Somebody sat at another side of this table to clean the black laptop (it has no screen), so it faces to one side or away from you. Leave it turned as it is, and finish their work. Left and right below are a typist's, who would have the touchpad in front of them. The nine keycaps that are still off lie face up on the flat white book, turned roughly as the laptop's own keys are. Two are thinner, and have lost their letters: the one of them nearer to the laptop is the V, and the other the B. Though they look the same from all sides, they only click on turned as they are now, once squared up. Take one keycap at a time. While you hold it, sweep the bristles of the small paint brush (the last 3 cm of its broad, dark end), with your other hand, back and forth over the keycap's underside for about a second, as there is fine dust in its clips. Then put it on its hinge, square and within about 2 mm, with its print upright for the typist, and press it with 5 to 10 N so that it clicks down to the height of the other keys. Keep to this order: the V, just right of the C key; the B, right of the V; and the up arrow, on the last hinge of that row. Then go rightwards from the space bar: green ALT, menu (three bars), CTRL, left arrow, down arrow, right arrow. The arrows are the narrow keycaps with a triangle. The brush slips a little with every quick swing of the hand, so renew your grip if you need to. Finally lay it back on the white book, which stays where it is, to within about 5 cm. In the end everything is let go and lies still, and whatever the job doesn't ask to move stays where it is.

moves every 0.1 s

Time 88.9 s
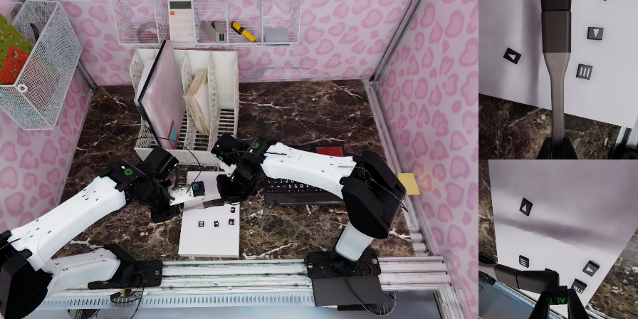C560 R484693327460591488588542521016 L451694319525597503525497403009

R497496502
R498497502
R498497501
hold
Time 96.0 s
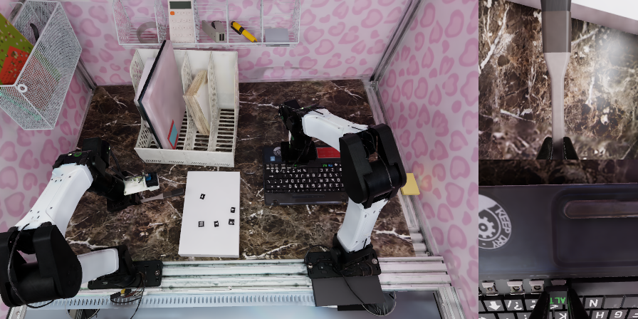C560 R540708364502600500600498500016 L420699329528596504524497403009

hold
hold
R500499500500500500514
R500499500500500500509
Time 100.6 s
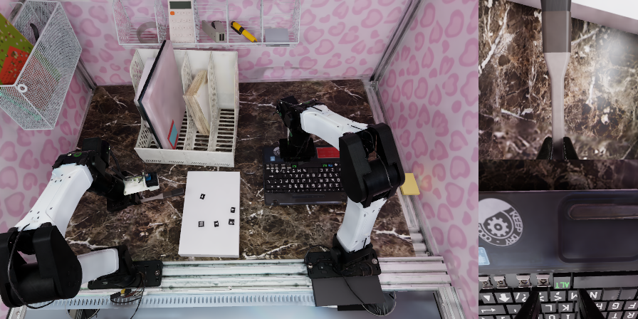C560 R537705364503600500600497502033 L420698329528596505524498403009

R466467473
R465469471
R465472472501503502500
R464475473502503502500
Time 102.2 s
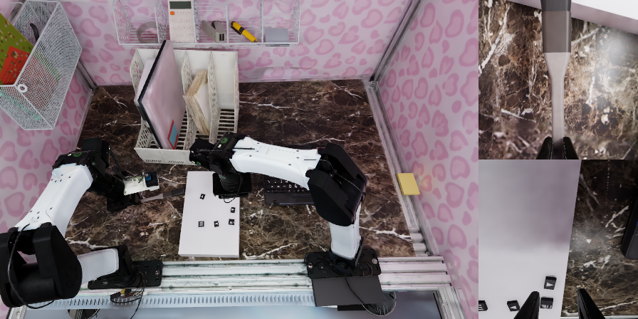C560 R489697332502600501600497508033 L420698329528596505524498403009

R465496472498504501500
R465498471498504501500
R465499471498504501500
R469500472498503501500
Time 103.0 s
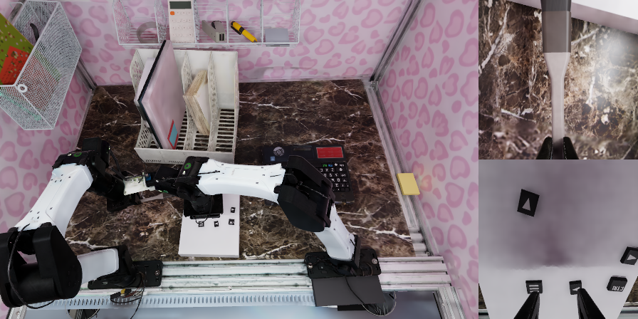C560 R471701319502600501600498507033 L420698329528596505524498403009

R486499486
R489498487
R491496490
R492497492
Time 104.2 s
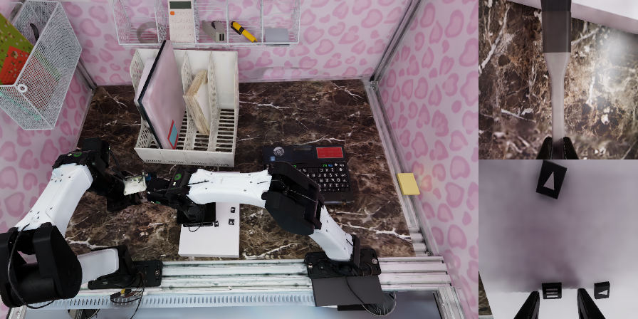C560 R467705315502600500600498505033 L420698329528596505524498403009

R496493495
R498495497
R500497498
R501497500
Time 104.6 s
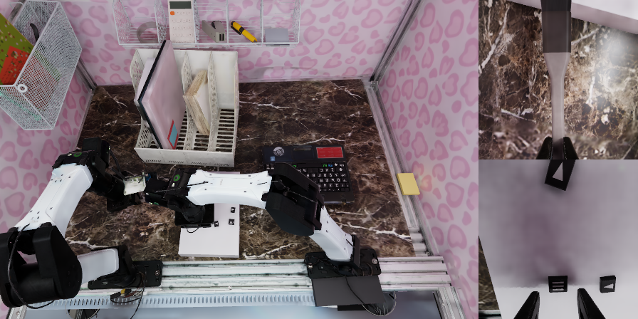C560 R466704314501600500600499505033 L420698329528596505524498403009

R501497500
R501497500
R501497500
R501497500
R501497500
R501497500
R500497500
R500497500
R500501500
R499504501
R499507501
R500509500
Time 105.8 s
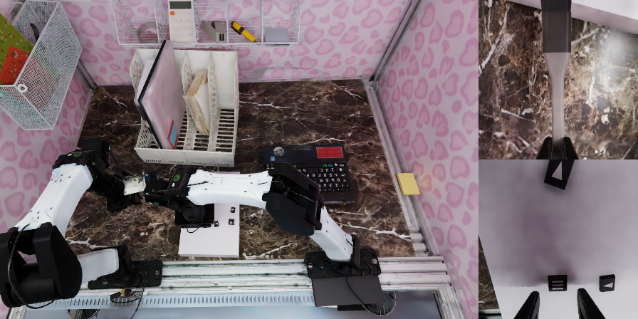C560 R466704314501600500600499505033 L420698329528596505524498403009

R500512500
R501514500
R500513500
R500511500
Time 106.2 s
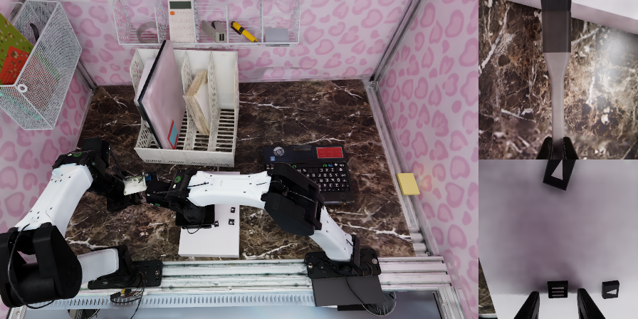C560 R466706314501600500600499505033 L420698329528596505524498403009

R500509500
R501508500
R501508500
R502508500
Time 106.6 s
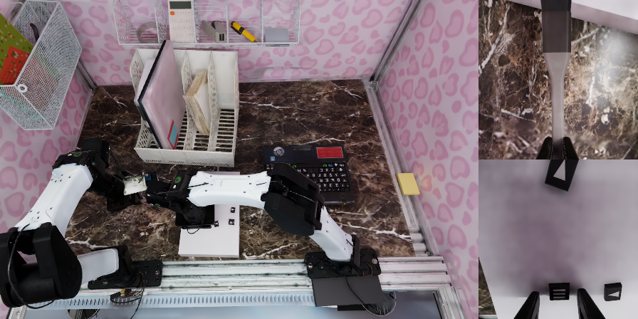C560 R466706314500600500600500505033 L420698329528596505524498403009

R502507500
R501506500
R500504500
R500503501
R500503500
R500503500
R500503500
R500503500
R500503500
R500503500
R500503500
R500503500
R501502500
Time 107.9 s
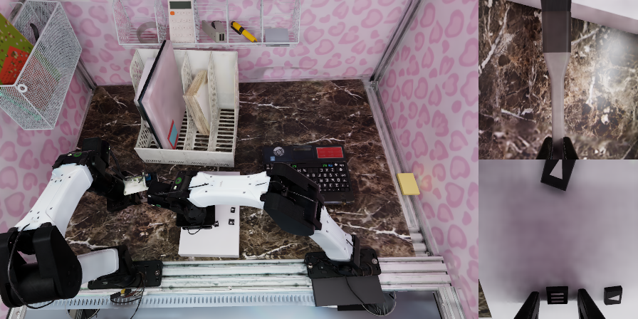C560 R466707314501600500600499505033 L420698329528596505524498403009

R501502500499500499477
R501502500499500499477
R500503500499500499487
R501502500499500499494
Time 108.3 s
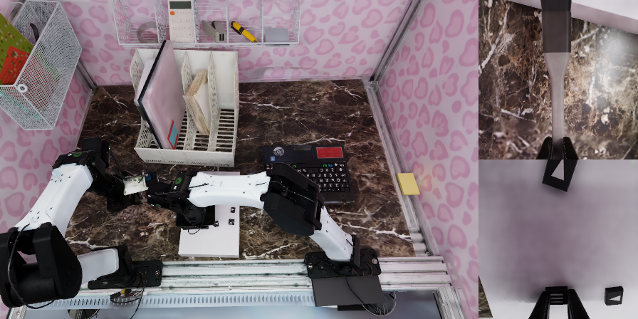C560 R466707314500600500600500505016 L420698329528596505524498403009

R501502500499500499494
R501502500499500499495
R501487500499500499505
R500472500
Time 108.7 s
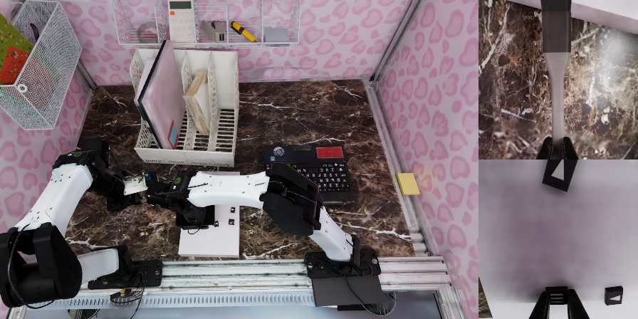C560 R466707314501600500600499505016 L420698329528596505524498403009

R501469500
R506457503499497508500
R513452507499494514500
R512455505499494514500
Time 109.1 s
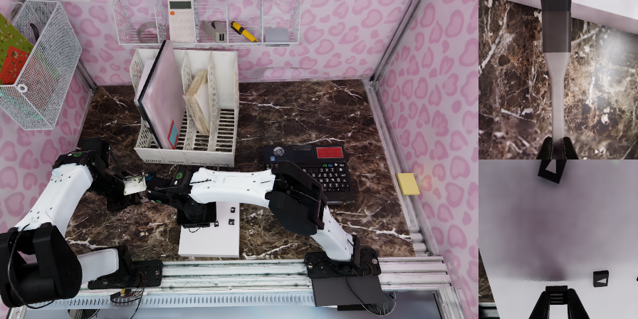C560 R468702314499600496600501507016 L420698329528596505524498403009

R513451515500493520500 L513500497
R515456519500491524500 L526500493
R516467514500492519500 L524500493
R513469518501492521500 L527500492499497500491
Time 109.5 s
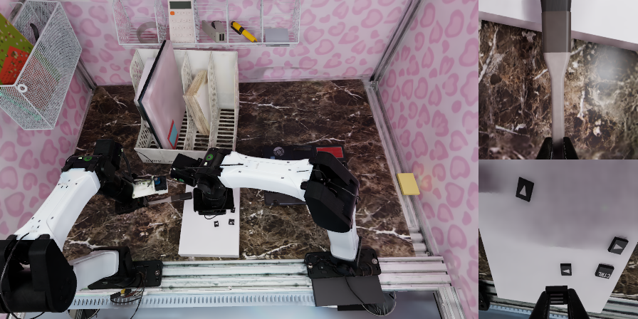C560 R476694320486599493598515510016 L427698327528596504520498402009

R510472518502490523500 L530501493499495500491
R514475515501490522500 L534502492499496500491
R513474517502491521500 L536501491499495500491
R508474517503491522500 L536501493500493501491
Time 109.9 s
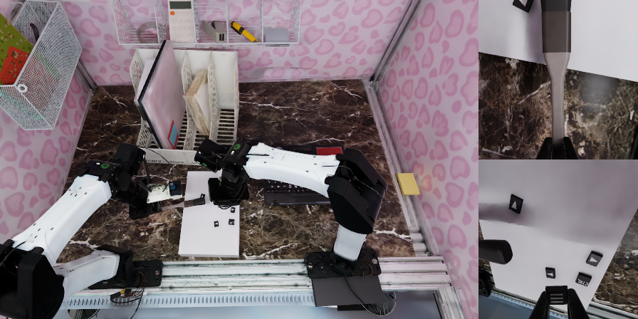C560 R483693325473596489595529514016 L438698322528596502518497402009

R506477513503491520500 L535501494500493501491
R501479507504492516500 L530501497501492501491
R495478504504494513500 L524501500501491500491
R493478501505495510500 L521501501501492500491
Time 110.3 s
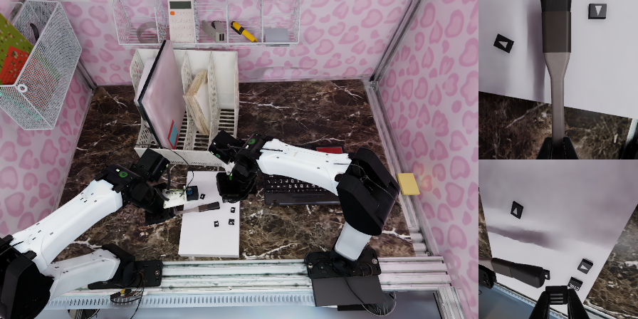C560 R485693328465593487591537517016 L448698319527596502520497402009

R494479500504497509500 L517501502501494500491
R496483500504498508500 L511497503501495501491
R496486500504498507500 L505494505501496501491
R497490501504499506500 L503491507501496500491
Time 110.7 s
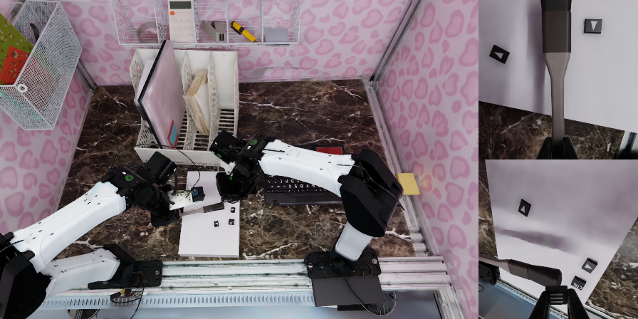C560 R484692328462592487590540519016 L450698318527596503523497403009

R497494501503499505500 L503488507
R498496501503499504500 L502487506
R497495501503499504500 L501487504
R497494502503499504500 L501489503
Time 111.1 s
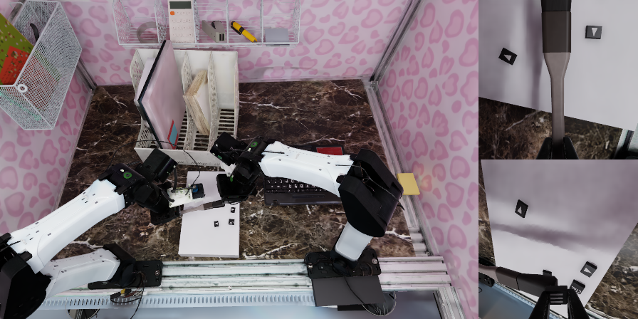C560 R485694327462592487590540520016 L451696319527596504524497403009

R497493502503499504500 L501492504
R497492501503499504500 L501494504
R497492501502499504500 L502495505
R498491501502500503500 L502495505
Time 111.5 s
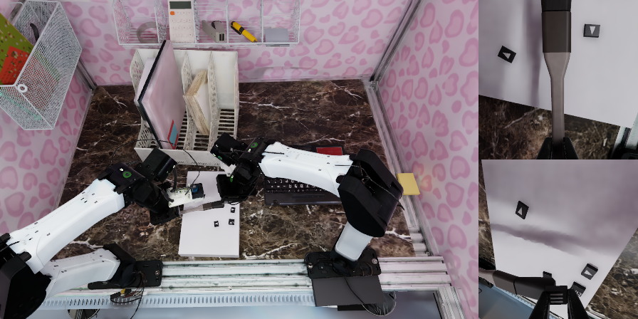C560 R484694328461591488589541520016 L450695318526596503524496403009

R498491501502500503500 L502495505
R498491501502500503500 L502495505
R499492501502500503500 L502497504
R499495500 L501499502
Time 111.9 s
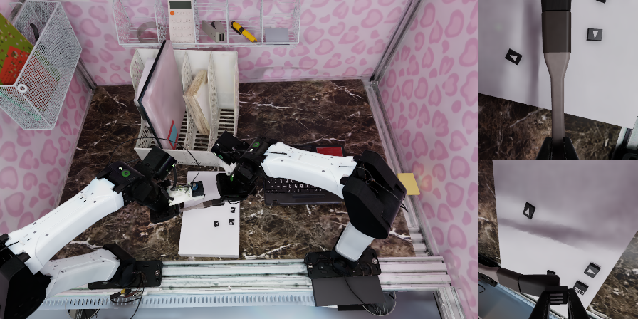C560 R484692328459591489588543521016 L451694320527596505525498403009

hold
hold
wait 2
L499500509
L498499516
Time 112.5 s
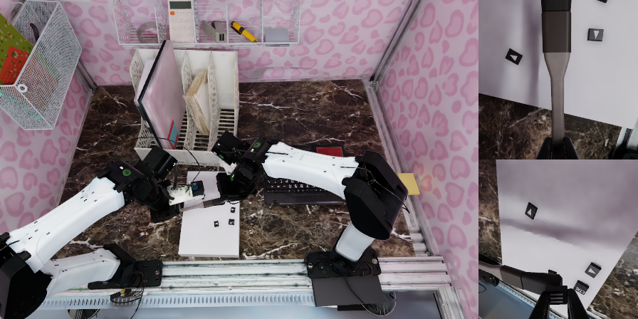C560 R484692328458590490588543521016 L451694320526596504525497403009

L500499508
L504498496
L506498484501503499491
L506499479
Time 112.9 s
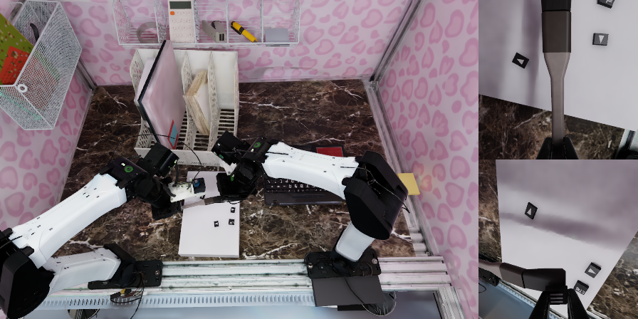C560 R484692328458590490588543521016 L452693321526596505525498403009

L500501490
L495504501
L492505510
L492504514
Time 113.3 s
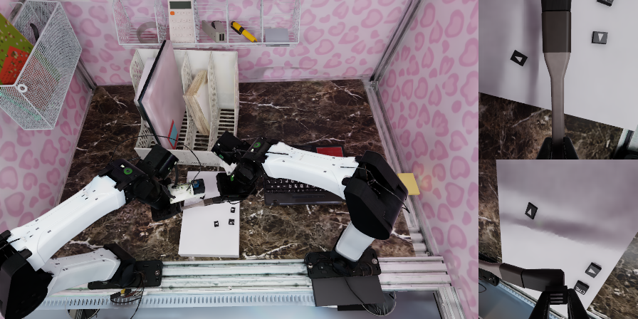C560 R484692328458590490588543521016 L451694321525597505527498404009

L499501504
L505498493501504498491
L507498483500504498491
L507499479500503498491
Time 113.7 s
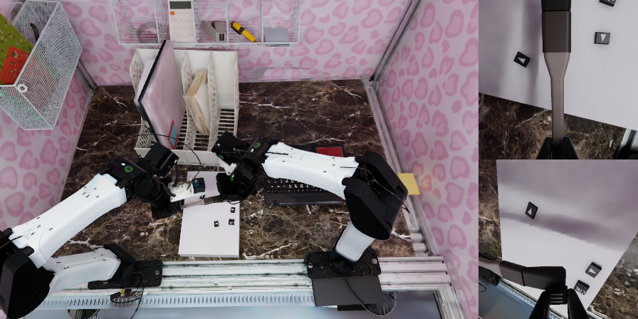C560 R484692328458590489588543521016 L452693321526596505525499403009

L501501489
L496504499
L493504509
L493504513
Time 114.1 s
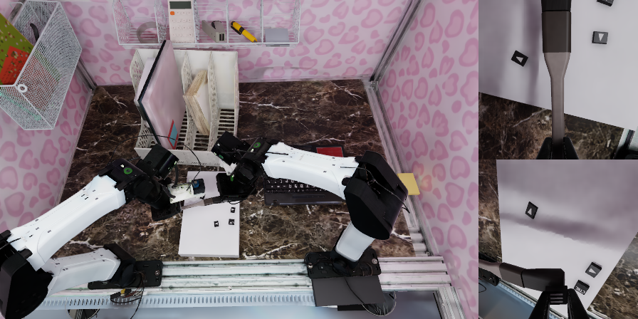C560 R484692328458590489588543521016 L451694322525597505526498404009

L499501503
L505499492500503498491
L507498483500503498491
L507499478500502498491
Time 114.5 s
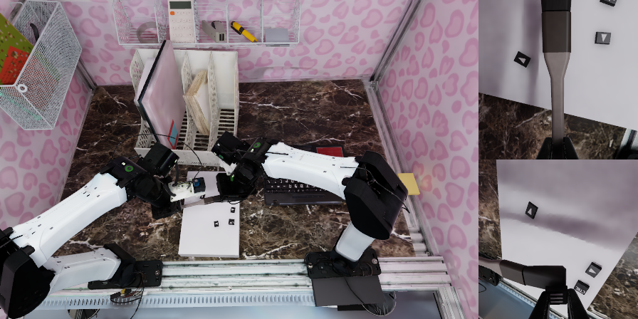C560 R484692328458590489588543521016 L452693321526596505525499403009

R510499505500501497500 L492506480
R519497511501502495500 L476514483
R530498519501503493500 L465516487
R538497526502504491500 L462515489
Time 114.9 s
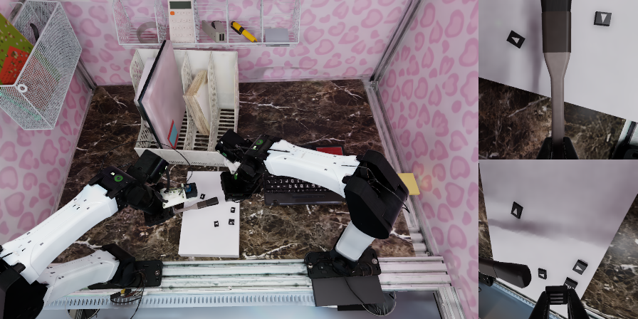C560 R489693330462592488590539518016 L445695319526596507529500404009

R538496527503504491500 L466513487498505499491
R538496527504503491500 L474511486498507499491
R538495528505502491500 L481509486498508498491
R537495528505502491500 L487507486497508498491
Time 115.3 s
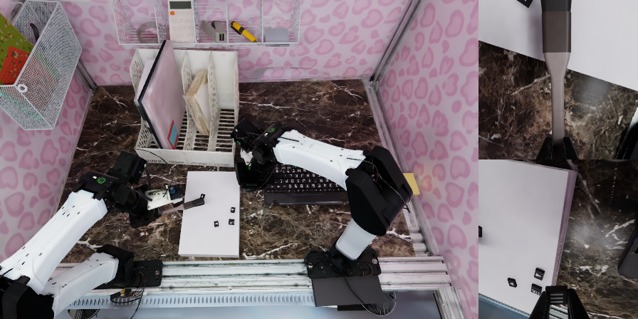C560 R500694337471595491594530513016 L436697319526596509530501405009

R537496529505502491500 L493506487497507498491
R538498529505502490500 L498506487497507498491
R537500528504502490500 L502505487497506498491
R538504529503502489500 L502505488497504498491
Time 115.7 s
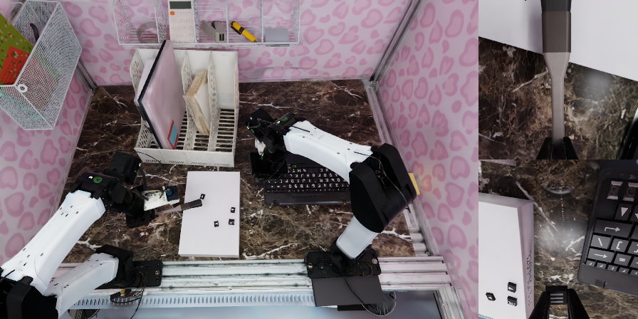C560 R511694346477597496597523509016 L434697319526596508527501404009

R539507529503502489500 L502505489497503498491
R537509528502502488500 L502505489497503498491
R538511527502502488500 L502504490497503499491
R538512528502502488500 L501502494
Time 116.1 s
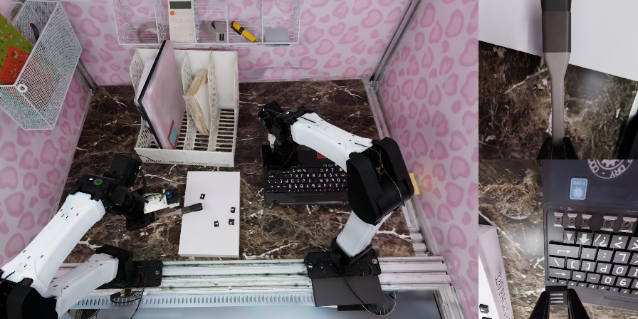C560 R521697353486599498599514505016 L435698316527596506525499403009

R537512528502502488500 L500501497
R533513526502502489500
R527512522502501491500
R522511519502501492500
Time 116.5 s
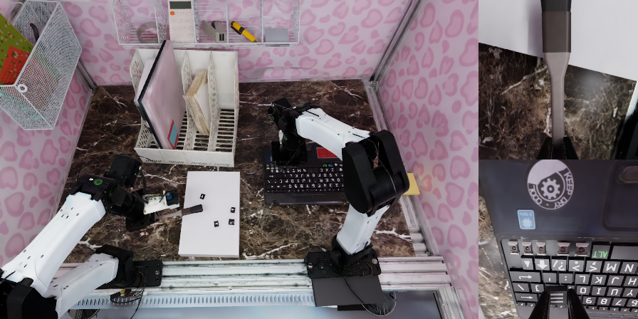C560 R530702359495600499600505502016 L435698316528596505524498403009

R519510517502501493500
R515511514502500494500
R511510512502500495500
R510510510502500495500
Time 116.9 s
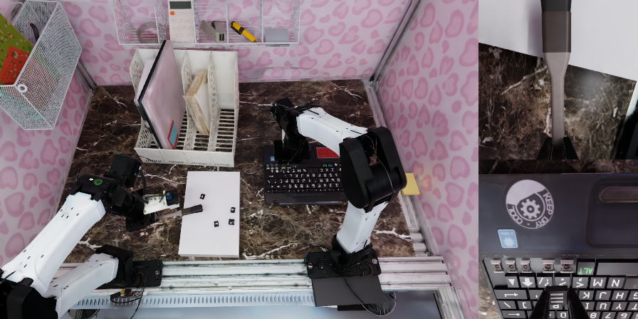C560 R533704362499600501600501501016 L435698316528596505524498403009

R509511507501501495500
R509512505500501496500
R509513502499501496500
R508512501499501497500
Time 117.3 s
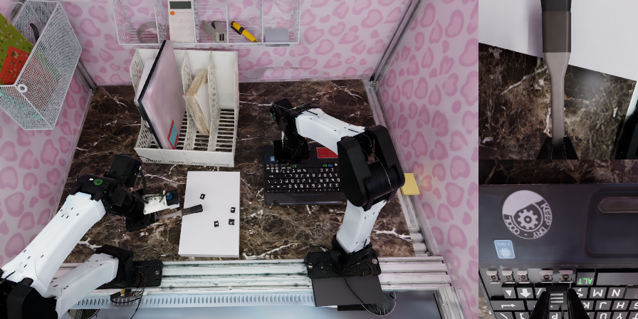C560 R533706363500600503600500501016 L435698316528596505524498403009

R508511501499501497500
R508509501499501497500
R508508501498501497500
R508507501498501497500
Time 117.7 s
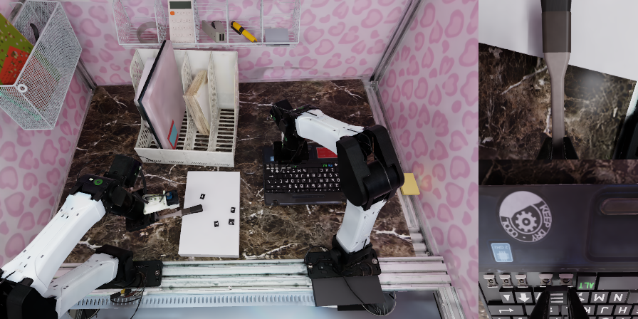C560 R533707364500600503600500501016 L435698316528596505524498403009

R508507501498501497500
R508505501499501497500
R507505501499501497500
R506504501
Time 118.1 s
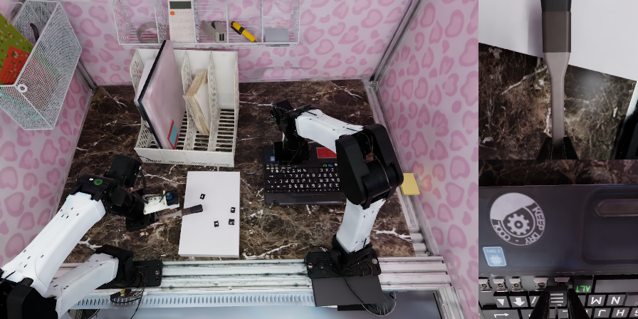C560 R534708364501600502600499500016 L435698316528596505524498403009

R504503500
R502501500
hold
hold
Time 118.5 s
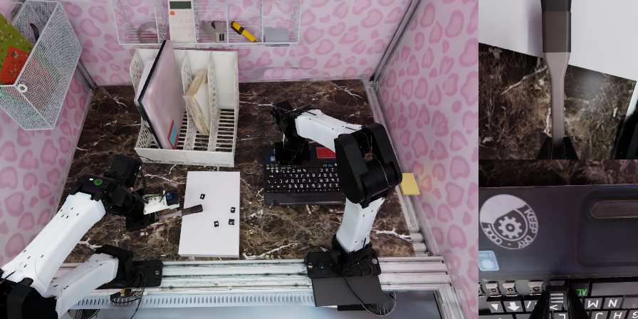C560 R535708364503600502600497500016 L435699316528596505524498403009

hold
R500500499500499500514
R500500499500499500509
R500500499500499500505
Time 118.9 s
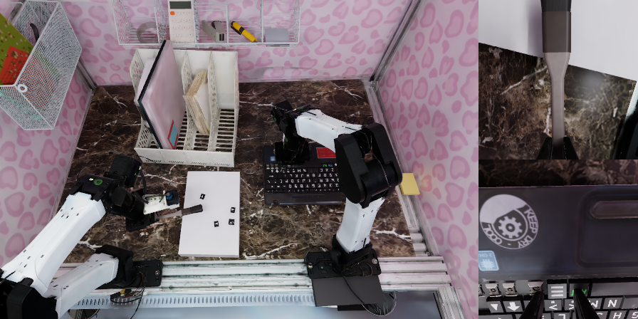C560 R535708364503600502600497500026 L435699316528596505524498403009

hold
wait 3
R499490502
R499481504
R499480504500500500475
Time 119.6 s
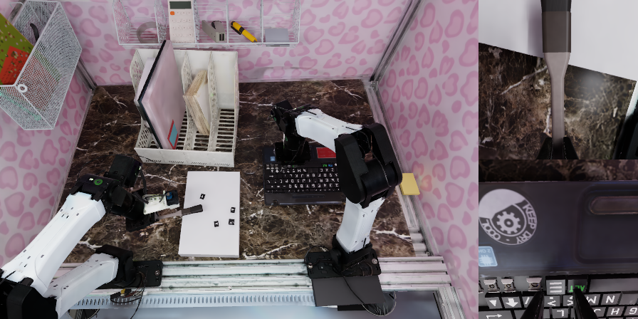C560 R535707364503600501600497501017 L435699316528596505524498403009

R498481505501500501475
R499487502501501501491
R500490501
R499498503
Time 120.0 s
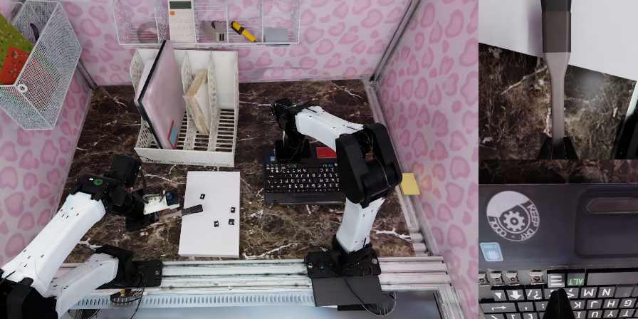C560 R535706364503600500600497501000 L435699316528596505524498403009

R499506503
R499510504
R499514503
R498512504
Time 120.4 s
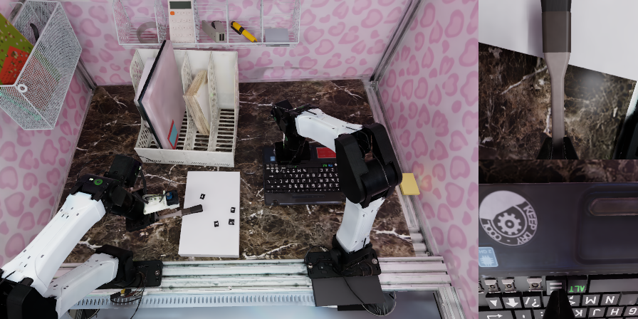C560 R535708364503600501600497501000 L435699316528596505524498403009

R498511504
R499516503
R499521503
R499525502
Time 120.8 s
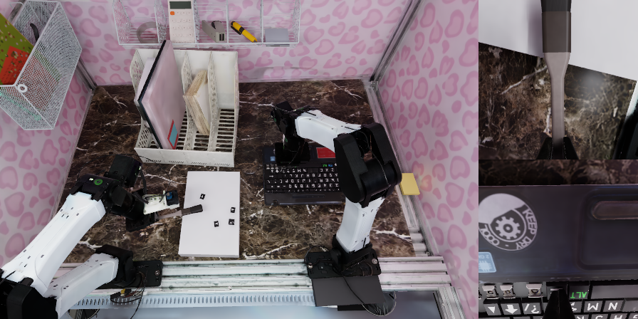C560 R535709364503600502600497501000 L435699316528596505524498403009

R499525501
R499524501
R499514501
R499504501
R499504501
R499504501
R499505502
R499505502
R499505503
R499504503
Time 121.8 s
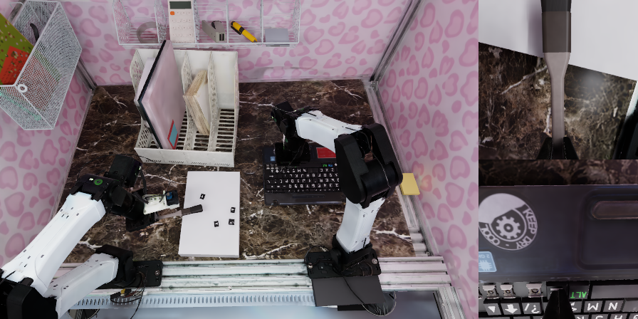C560 R535709364503600502600497501000 L435699316528596505524498403009

R499505502
R499504501
R499504501
R499504501
R499504501
R499504501
R499504501
R499493501
R499481501
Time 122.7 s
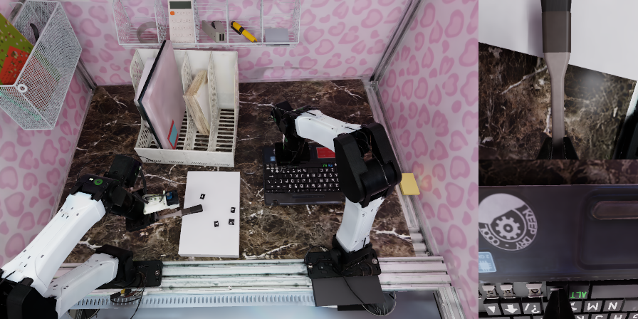C560 R535709364503600501600497501000 L435699316528596505524498403009

R493470495499501500530
R486460489500501501530
R478462477500502501520
R472465467
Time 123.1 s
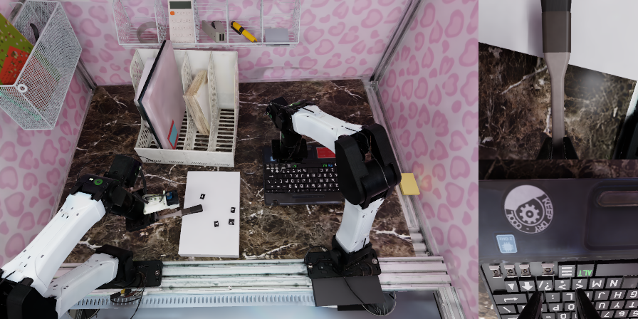C560 R531703361504600500600496501029 L435699316528596505524498403009

R469467464501503502500
R469471464501504502500
R470476464501505502500
R470479463501506502500
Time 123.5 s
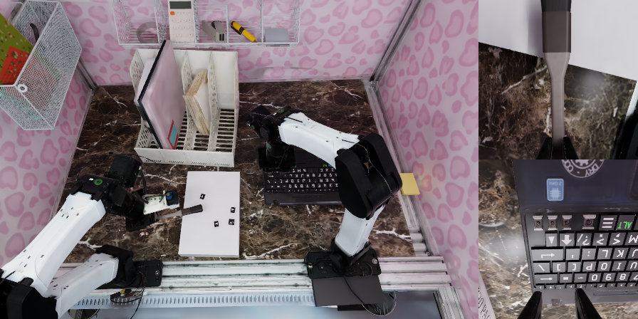C560 R521698351504600500600496502029 L435699316528596505524498403009

R470482463501506502500
R471484462500506503500
R472486462500506503500
R472487462500506503500
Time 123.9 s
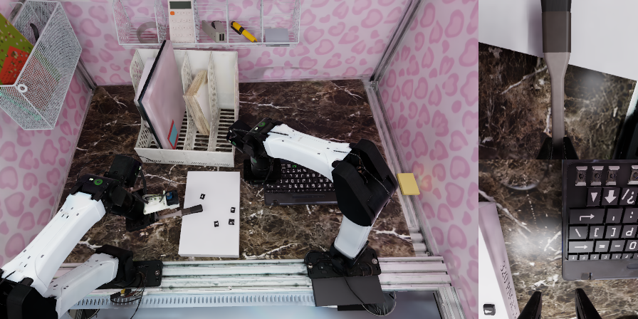C560 R510697341504600500600496501029 L435699316528596505524498403009

R471489462500506503500
R471490462500506503500
R471493463500507503500
R470495464500507503500
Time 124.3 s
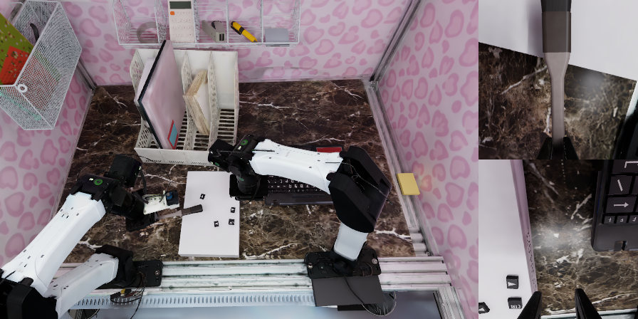C560 R501697329503600500600497499029 L435699316528596505524498403009

R471498468500506503500
R477497477500506503500
R479498483500506503500
R481498486500505503500
